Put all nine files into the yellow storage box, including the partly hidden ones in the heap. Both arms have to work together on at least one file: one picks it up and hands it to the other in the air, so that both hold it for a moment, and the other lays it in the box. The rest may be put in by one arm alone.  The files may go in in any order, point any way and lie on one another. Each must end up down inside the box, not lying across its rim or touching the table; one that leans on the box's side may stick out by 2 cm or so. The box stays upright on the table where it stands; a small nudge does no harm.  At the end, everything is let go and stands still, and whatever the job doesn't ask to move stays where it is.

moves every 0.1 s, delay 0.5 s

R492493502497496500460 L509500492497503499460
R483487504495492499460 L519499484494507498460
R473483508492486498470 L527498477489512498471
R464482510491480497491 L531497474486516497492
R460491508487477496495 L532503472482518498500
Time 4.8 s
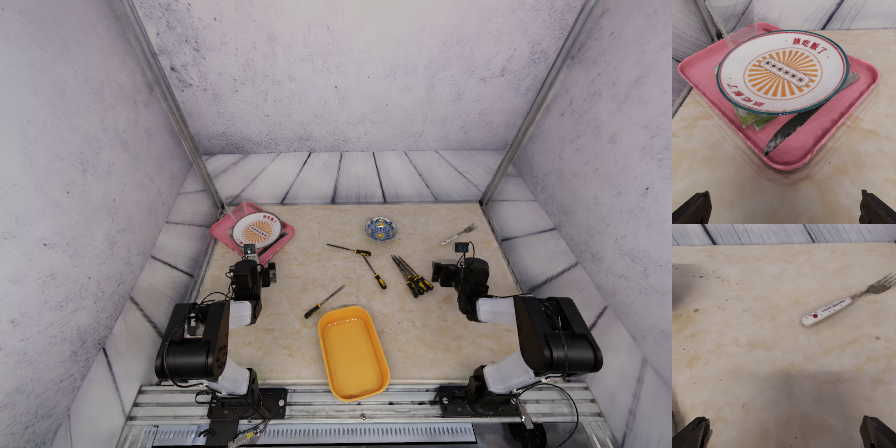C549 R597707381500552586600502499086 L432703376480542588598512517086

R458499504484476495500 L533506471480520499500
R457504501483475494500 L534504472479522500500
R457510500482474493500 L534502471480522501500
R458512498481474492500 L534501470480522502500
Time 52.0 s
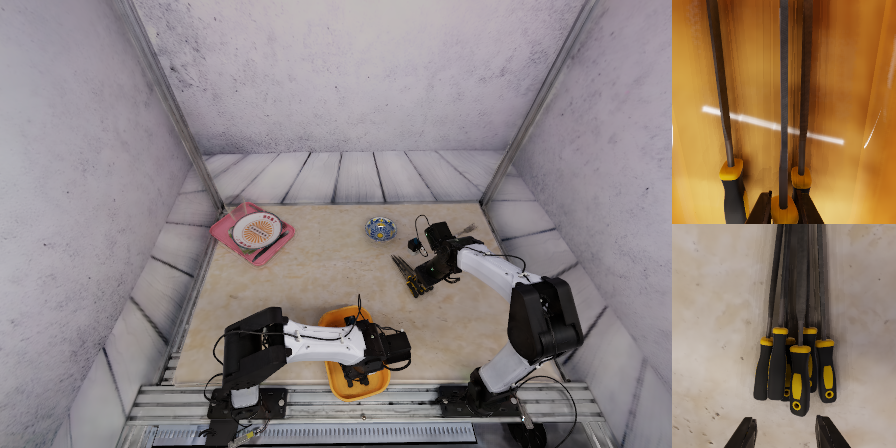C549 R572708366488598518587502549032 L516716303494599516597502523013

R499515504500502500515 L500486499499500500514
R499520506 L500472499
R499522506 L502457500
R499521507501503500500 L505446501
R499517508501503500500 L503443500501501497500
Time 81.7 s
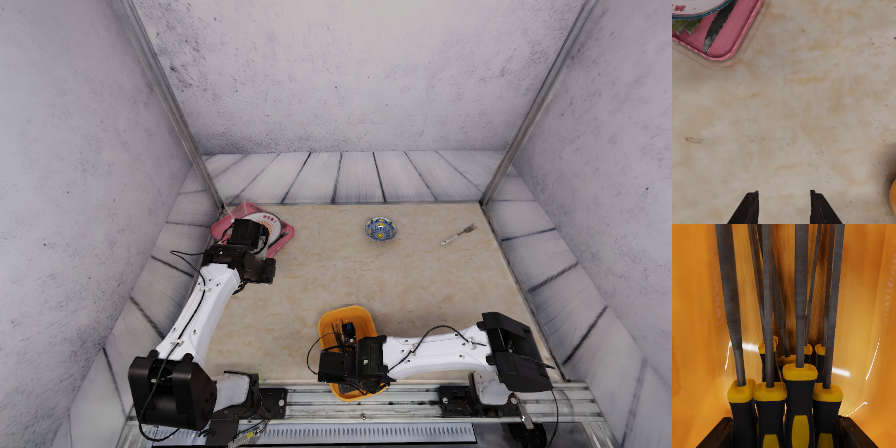C549 R515712297491598517597504525055 L449678353504590543599501489028

R504509507505500496490
R504508508505500496490
R504507507505500497490
R504506507505500497490
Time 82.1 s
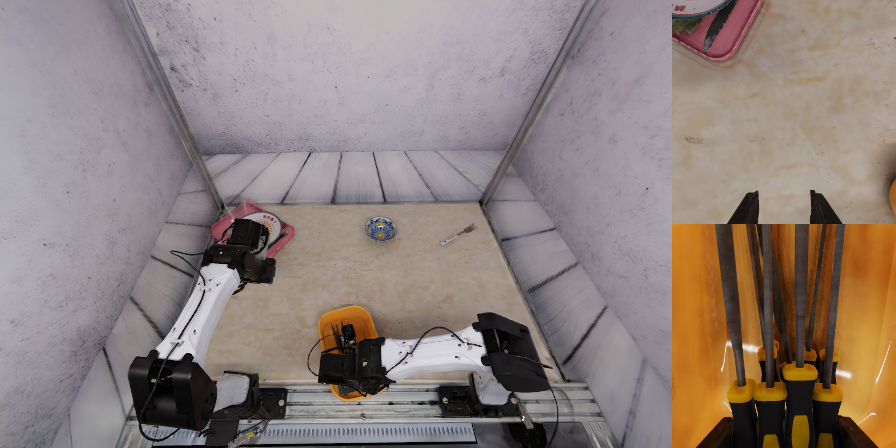C549 R515715297491598517597505525055 L449678353504590543599501489028

R504505507505500497490
R504504505504500497490
R504503503503500498490
R503501501
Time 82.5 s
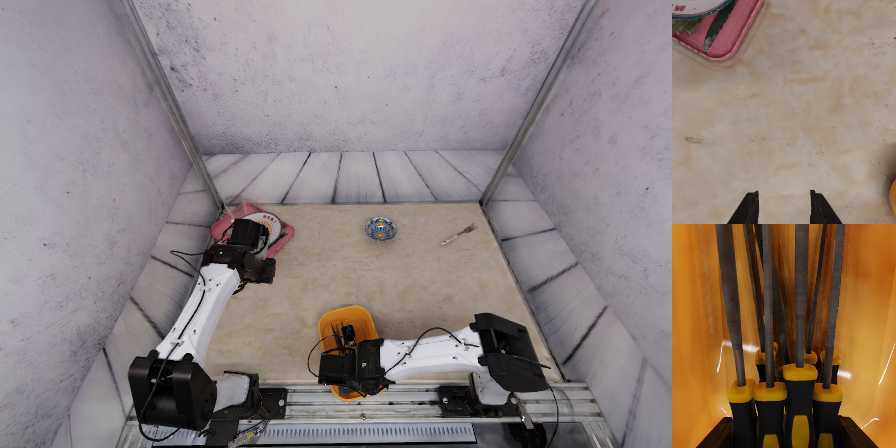C549 R515716297491598517597504525055 L449678353504590543599501489028

R503501500
R502501500
hold
hold
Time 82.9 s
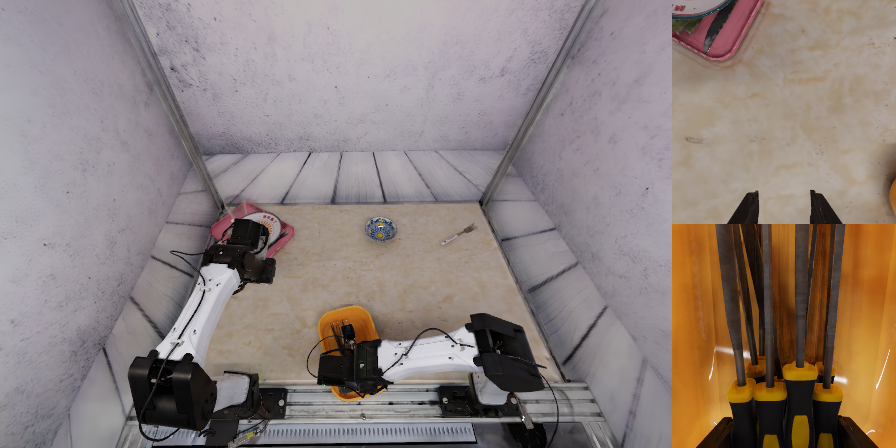C549 R515717298493598521597501525055 L449678353504590543599501489028

hold
hold
hold
hold
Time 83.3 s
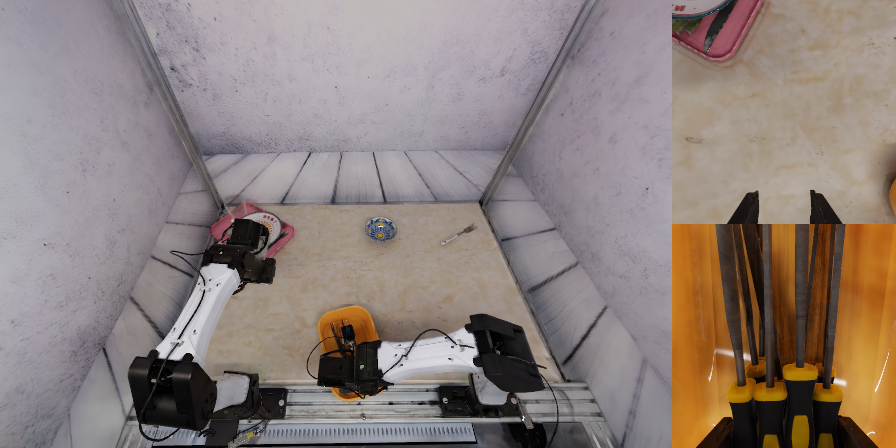C549 R515717299493597522597501526055 L449678353504590543599501489028

hold
R501501500499500500516
R501500500499500500516
R501501500499500500514
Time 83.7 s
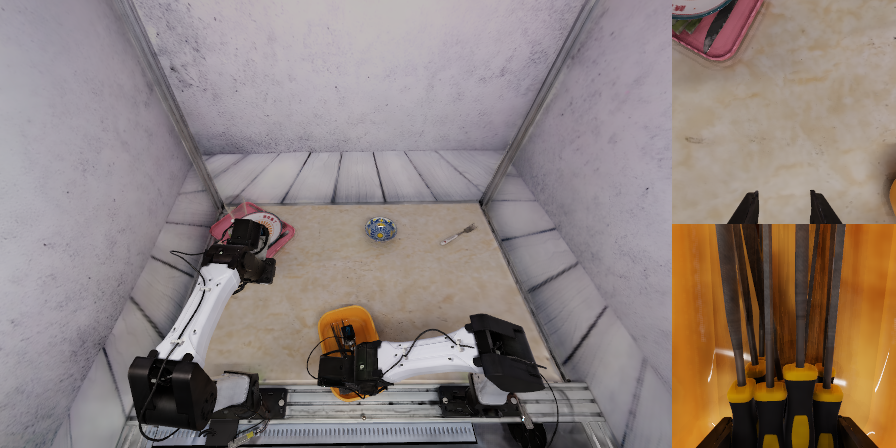C549 R515717299493597522597501526055 L449678353504590543599501489028

R499499499
R498498499
R498498499
R498484499
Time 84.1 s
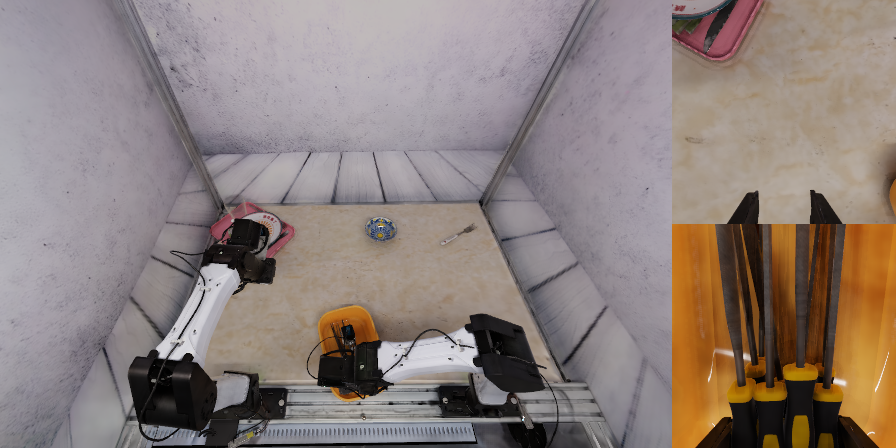C549 R515717299494597522597501526063 L449678353504590543599501489028

R498469499
R498447499
R498430500
R515429511501500502500
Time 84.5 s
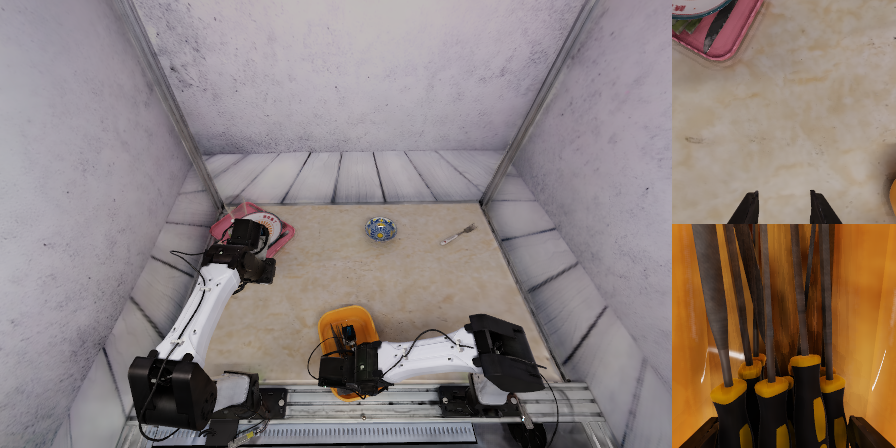C549 R516718299494597522597500526070 L449678353504590543599501489028

R534437522502499500500
R548458530503499497500
R546470532503499497500
R542480530504497497500
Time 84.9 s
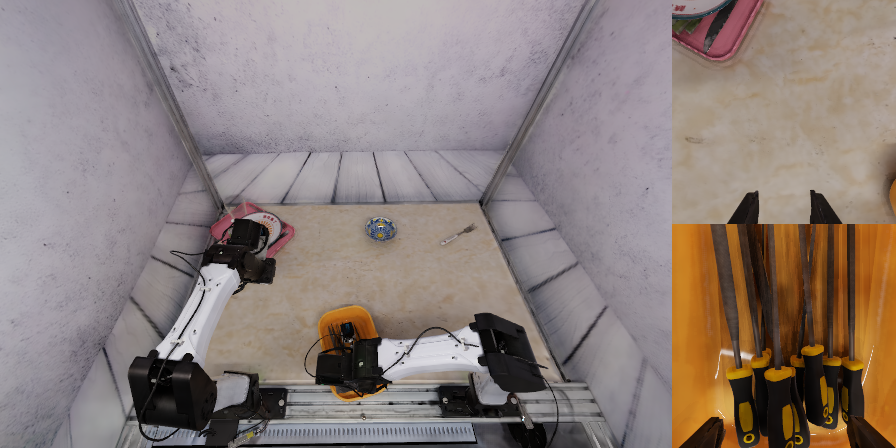C549 R514710299494597522597500526070 L449678353504590543599501489028

R529489520503496497500
R527490520503496498500
R528489523503496500500
R532488527503497501500
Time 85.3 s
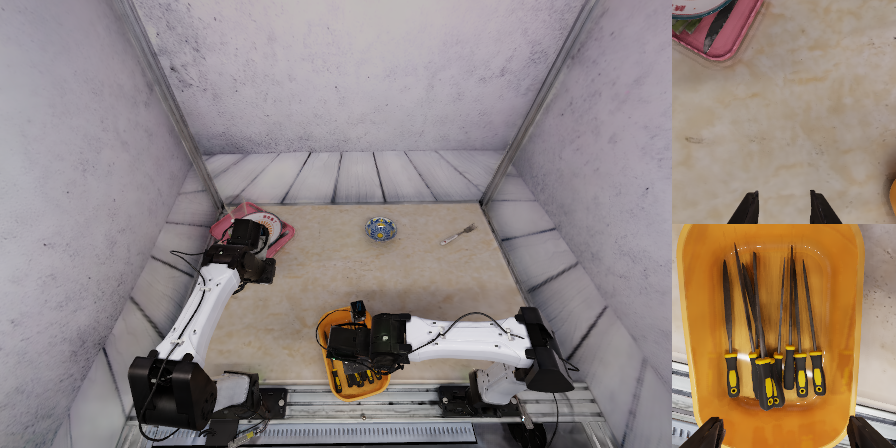C549 R521692306490597524597504523070 L449678353504590543599501489028

R523488520503496502500
R518489516502495502500
R515492514502495501500
R515493515502496501500
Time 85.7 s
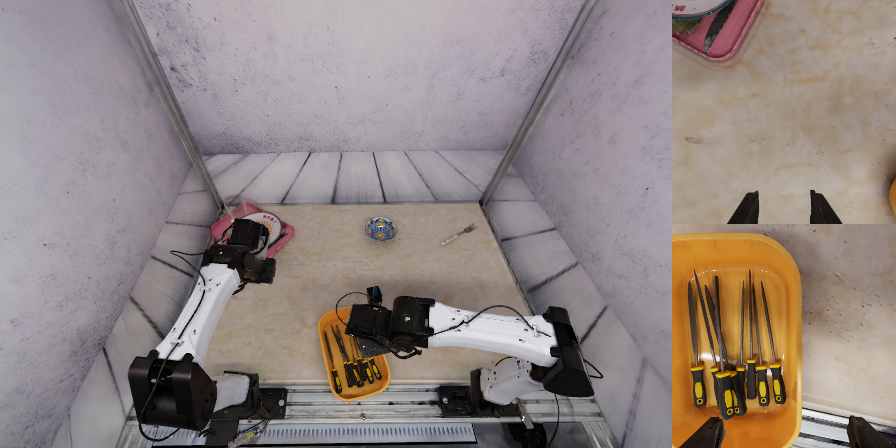C549 R531689313494596526597500523070 L449678353504590543599501489028

R513492513501496502500
R508493509501496503500
R505494506501496503500
R503495504500496503500
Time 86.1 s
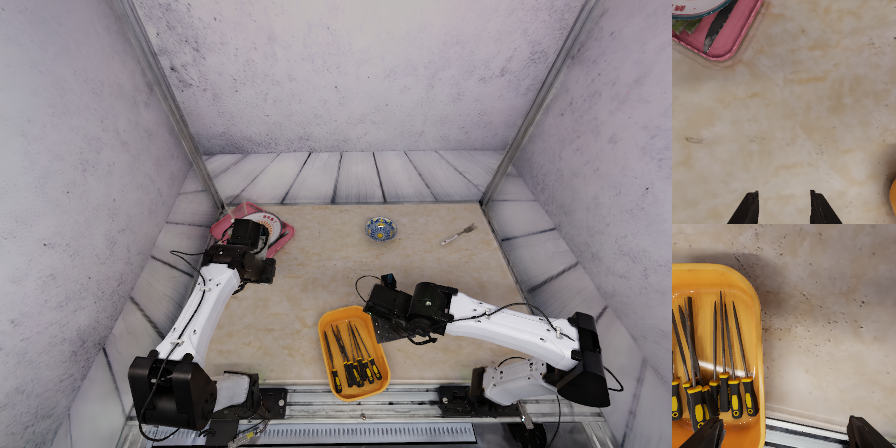C549 R540686320494596528597500523070 L449678353504590543599501489028

R502494505500497504500
R503494506500497504500
R503493505500497504500
R502493505500497504500
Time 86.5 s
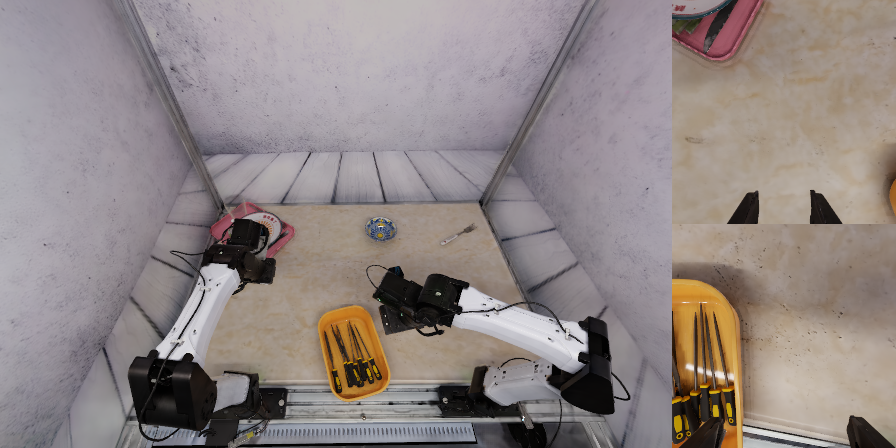C549 R545685325495596529597498523070 L449678353504590543599501489028

R500494502500497504500
R498495501500498504500
R496495499501498504500
R496495499501498504500
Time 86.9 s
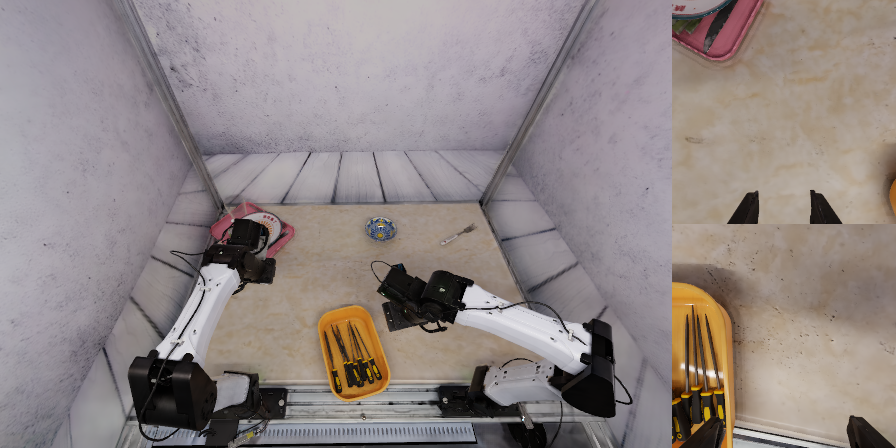C549 R547685327495596529597498524070 L449678353504590543599501489028

R496495499501498504500
R497495500501498504500
R496495499500498504500
R497497500500499503500
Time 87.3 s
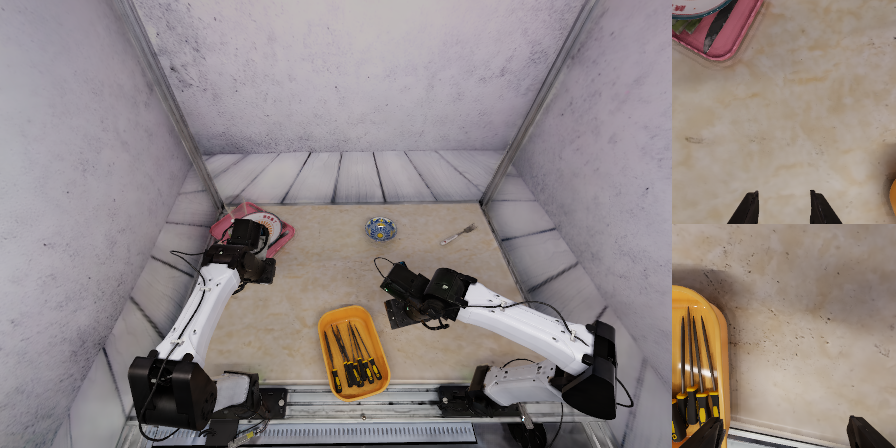C549 R548685328495596528597497524070 L449678353504590543599501489028

R498499500
hold
hold
hold
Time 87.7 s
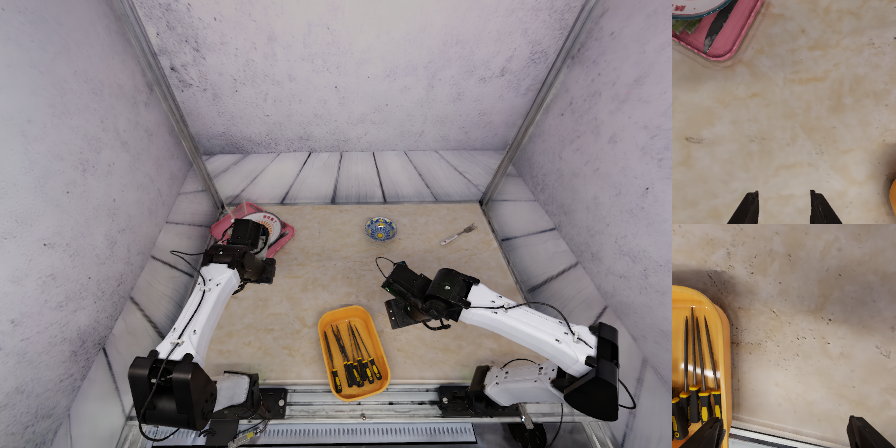C549 R548684328493595529597499525070 L449678353504590543599501489028

hold
hold
hold
hold
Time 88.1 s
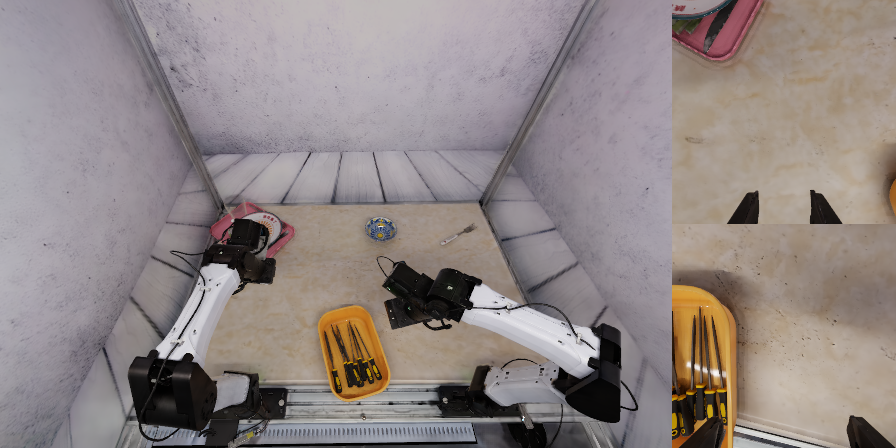C549 R547684328491595529596501526070 L449678353504590543599501489028

hold
hold
hold
hold
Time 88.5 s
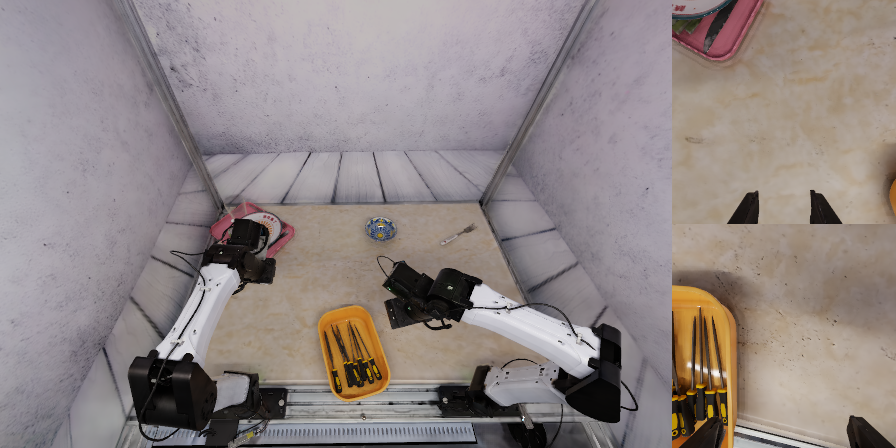C549 R547684328491595529597501526070 L449678353504590543599501489028

hold
hold
hold
hold
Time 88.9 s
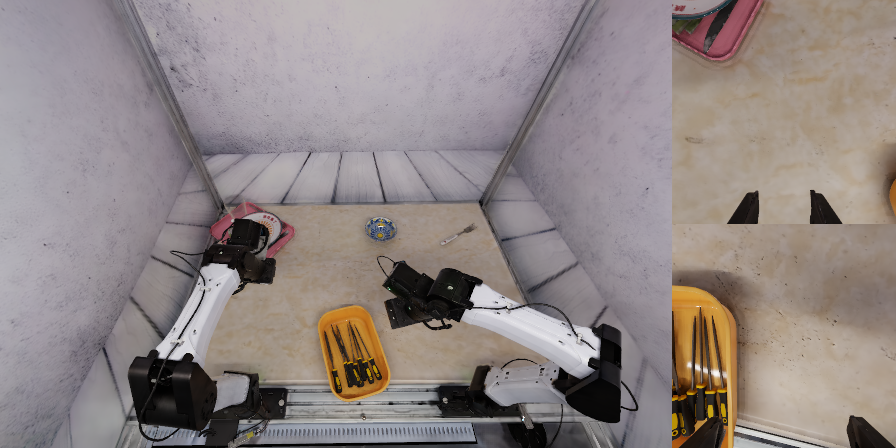C549 R547684328491595529597501526070 L449678353504590543599501489028

done
